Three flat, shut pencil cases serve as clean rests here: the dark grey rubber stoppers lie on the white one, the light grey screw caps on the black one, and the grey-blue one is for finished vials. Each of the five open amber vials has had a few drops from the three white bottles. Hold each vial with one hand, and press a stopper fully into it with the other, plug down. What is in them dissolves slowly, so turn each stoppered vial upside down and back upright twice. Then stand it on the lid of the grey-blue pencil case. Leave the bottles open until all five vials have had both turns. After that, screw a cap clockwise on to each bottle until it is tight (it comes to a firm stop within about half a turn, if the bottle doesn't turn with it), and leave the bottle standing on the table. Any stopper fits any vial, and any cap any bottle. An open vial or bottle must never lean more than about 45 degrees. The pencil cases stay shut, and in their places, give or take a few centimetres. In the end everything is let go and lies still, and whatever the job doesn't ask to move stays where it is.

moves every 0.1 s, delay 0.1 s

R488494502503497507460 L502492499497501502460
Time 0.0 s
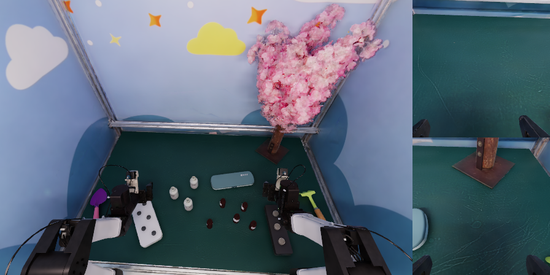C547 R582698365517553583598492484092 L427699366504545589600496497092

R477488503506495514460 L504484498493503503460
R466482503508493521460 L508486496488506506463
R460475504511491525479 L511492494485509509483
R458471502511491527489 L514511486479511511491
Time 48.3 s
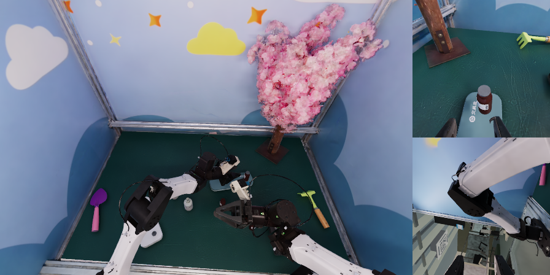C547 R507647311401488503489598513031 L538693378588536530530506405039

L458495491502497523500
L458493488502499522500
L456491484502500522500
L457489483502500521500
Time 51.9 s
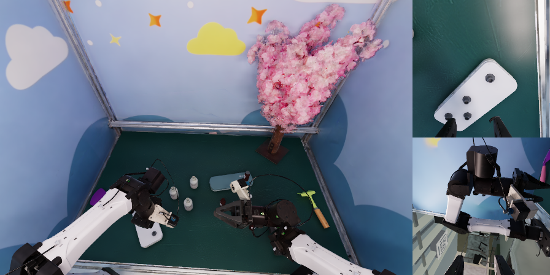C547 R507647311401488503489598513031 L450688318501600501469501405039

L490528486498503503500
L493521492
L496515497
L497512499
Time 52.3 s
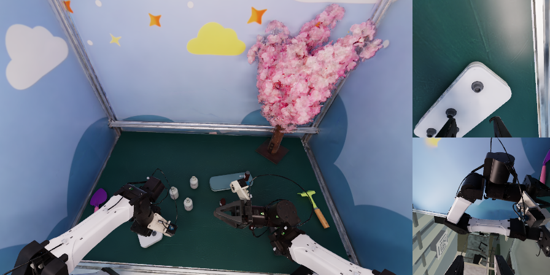C547 R507647311401488503489598513031 L448698315499600499467499405039

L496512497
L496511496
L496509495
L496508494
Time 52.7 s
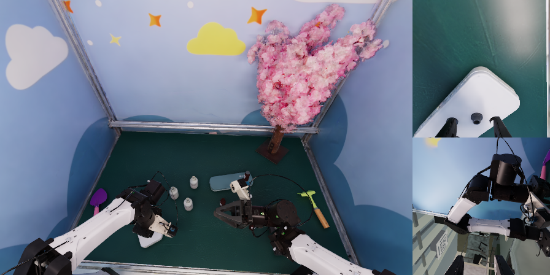C547 R507647311401488503489598513031 L449702316500600501467501406039

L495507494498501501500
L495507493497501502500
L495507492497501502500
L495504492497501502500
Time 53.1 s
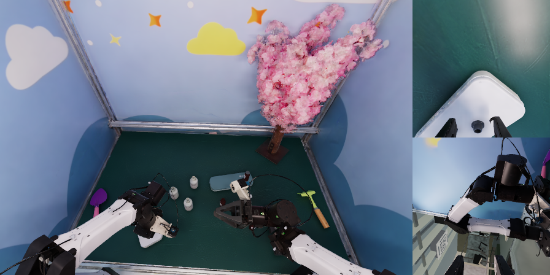C547 R507647311401488503489598513031 L449705317500600502467502406039

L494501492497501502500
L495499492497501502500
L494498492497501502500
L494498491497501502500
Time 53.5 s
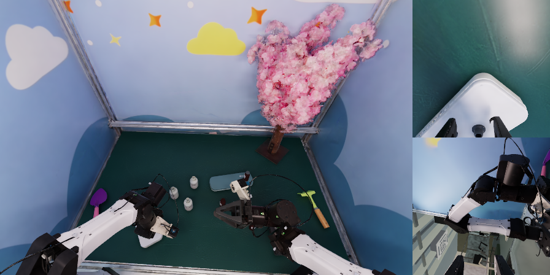C547 R507647311401488503489598513031 L449706317500600502467502406039

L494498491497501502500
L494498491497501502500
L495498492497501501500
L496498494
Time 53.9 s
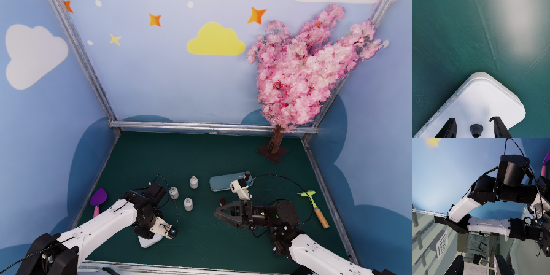C547 R507647311401488503489598513031 L448706316499600500466500406039

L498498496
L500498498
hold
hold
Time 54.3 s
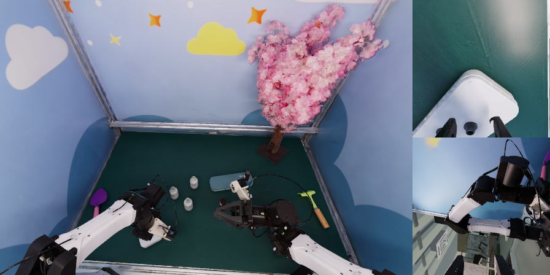C547 R507647311401488503489598513031 L447705314498600499466498406039

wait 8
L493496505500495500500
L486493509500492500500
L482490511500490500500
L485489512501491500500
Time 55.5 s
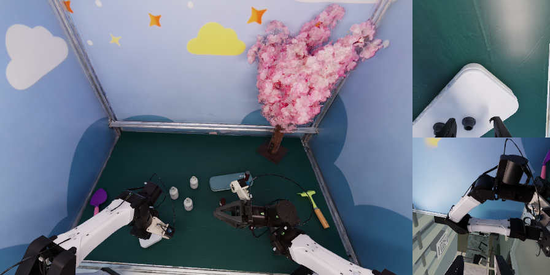C547 R507647311401488503489598513031 L444705316498600499471498404039

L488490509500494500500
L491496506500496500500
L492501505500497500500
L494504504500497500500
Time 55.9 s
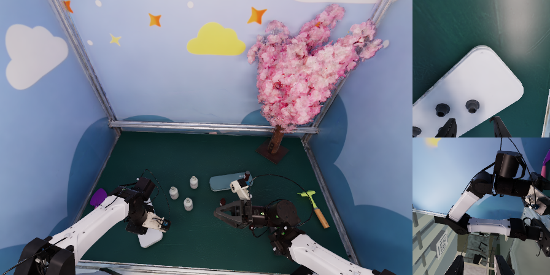C547 R507647311401488503489598513031 L440703318499600499479499402039

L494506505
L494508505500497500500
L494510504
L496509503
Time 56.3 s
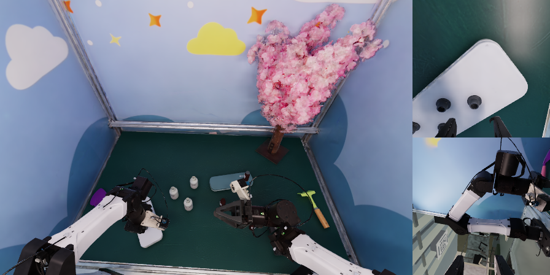C547 R507647311401488503489598513031 L439703319499600500482500402039

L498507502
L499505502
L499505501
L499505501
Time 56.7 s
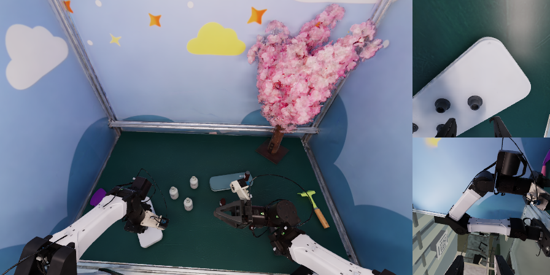C547 R507647311401488503489598513031 L438704320499600500482500402039

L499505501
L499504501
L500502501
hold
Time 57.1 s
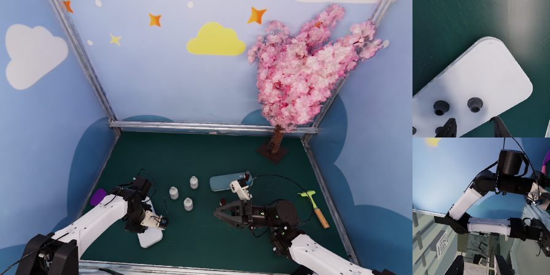C547 R507647311401488503489598513031 L438705320499600499483499402039

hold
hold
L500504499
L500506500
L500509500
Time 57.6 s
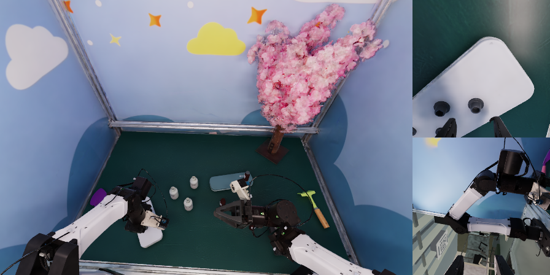C547 R507647311401488503489598513031 L438706320499600499483499402039

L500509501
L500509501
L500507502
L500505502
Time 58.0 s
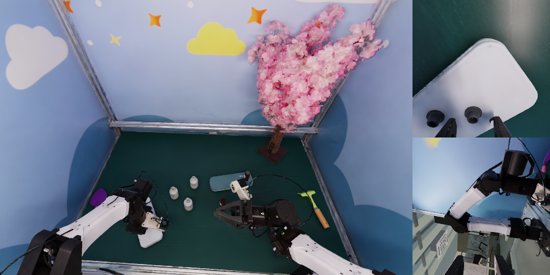C547 R507647311401488503489598513031 L438709319499600498483498402039

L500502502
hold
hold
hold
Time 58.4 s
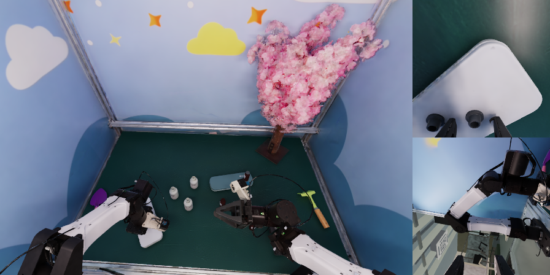C547 R507647311401488503489598513031 L438710320499600499483499402039

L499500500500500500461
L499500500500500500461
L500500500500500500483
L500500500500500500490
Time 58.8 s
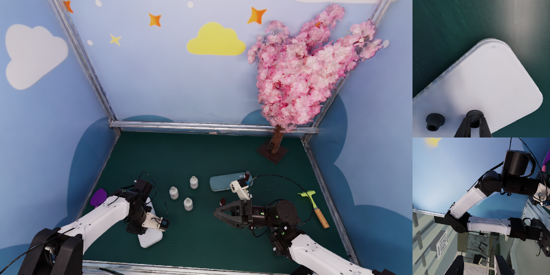C547 R507647311401488503489598513031 L438710320499600499483499402011

L500500500500500500490
L500500500500500500490
L502490501
L504480501500499498490
L514475506502497493490
L524473512505496488490
L535475515506495482490
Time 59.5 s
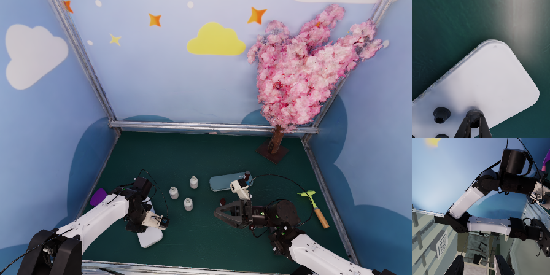C547 R507647311401488503489598513031 L439707321502600500483500401011

L543477516507494478490
L535481513506494482490
L538478516507494480490
L542474519507494478490
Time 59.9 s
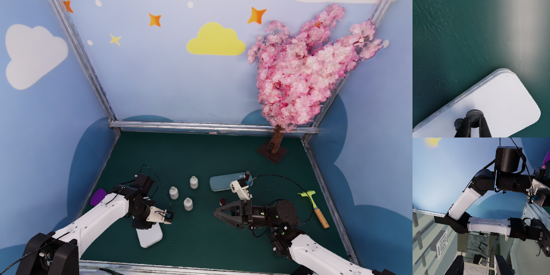C547 R507647311401488503489598513031 L448703323517598502488505401011

L537476518507496481490
L540472519507496479490
L542469518507496477490
L538470516506497479490
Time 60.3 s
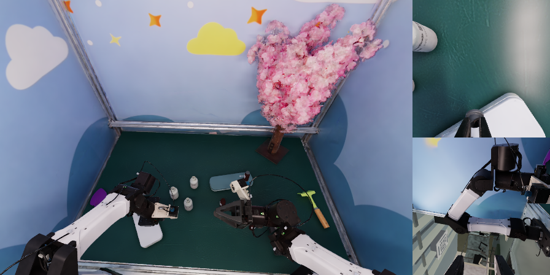C547 R507647311401488503489598513031 L457700326533594505493508401011

L541464515506498477490
L545459515506499474490
L551452513505500471490
L553448511505502469490
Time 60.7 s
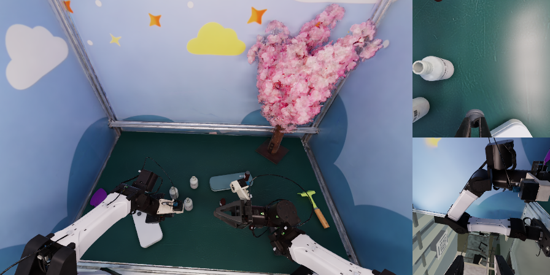C547 R507647311401488503489598513031 L468694328550586507496510401011

L551443507504503468490
L550441504503505468490
L547437499502506468490
L545435496501508468490
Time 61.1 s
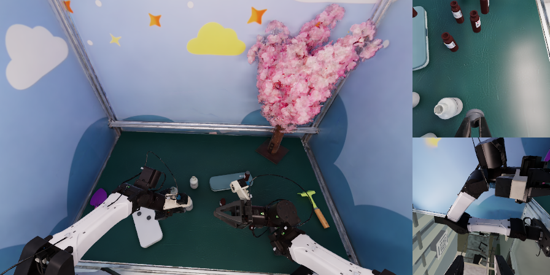C547 R507647311401488503489598513031 L481684328571570505497510401011

L541433491500510469490
L539432488500512469490
L535432483499515470490
L531431479499516471490
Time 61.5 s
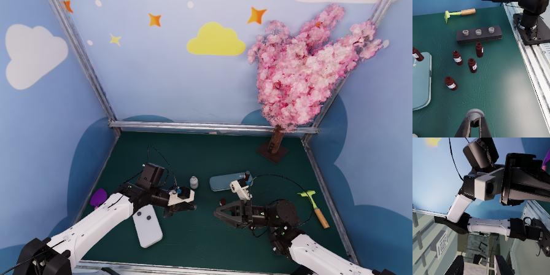C547 R507647311401488503489598513031 L491671325587550496491506401011

L527432476499517473490
L524434473499518475490
L520446477500515480490
L517457483502511485490
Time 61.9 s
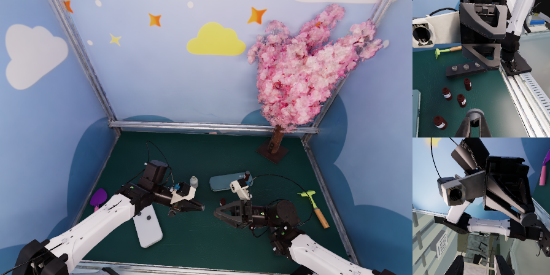C547 R507647311401488503489598513031 L499658319594529481479503402011

L513467488503507489490
L511473490503505492490
L510477491503505493490
L510481490503504494490
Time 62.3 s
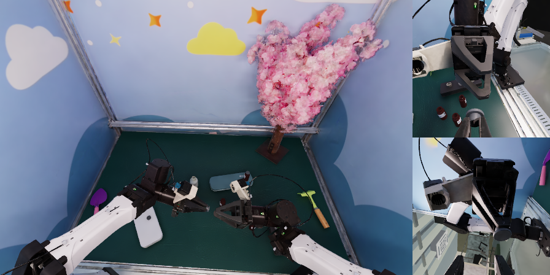C547 R507647311401488503489598513031 L502652316594521475473504404011

L510483491503504494490
L507485492502503495490
L504486494502502496490
L502487495503502497490
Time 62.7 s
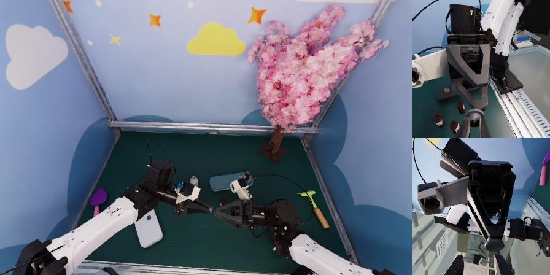C547 R507647311401488503489598513031 L505650314594519473471505404011

L502488495503502497490
L502488495503502497490
L502488495503502497490
L501488495503502497490
L501490497503501497490
